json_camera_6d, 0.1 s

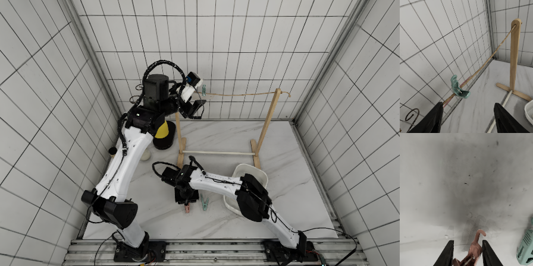R -61 316 865, -4 66 75, 99 -8 12, 32. L -8 -135 676, 69 -35 63, 61 76 -24, 60. Camera 896, 0 -64 -76
{"right": {"position": [-0.061, 0.316, 0.865], "rotation": [-0.139, -0.751, 0.646, 0.989, -0.076, 0.125], "gripper": 0.032}, "left": {"position": [-0.008, -0.135, 0.676], "rotation": [0.390, -0.550, -0.738, 0.607, 0.757, -0.243], "gripper": 0.060}}

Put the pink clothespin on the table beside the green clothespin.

{"right": {"position": [-0.056, 0.323, 0.868], "rotation": [-0.139, -0.752, 0.644, 0.990, -0.098, 0.099], "gripper": 0.044}, "left": {"position": [-0.008, -0.136, 0.677], "rotation": [0.388, -0.552, -0.738, 0.610, 0.754, -0.243], "gripper": 0.060}}
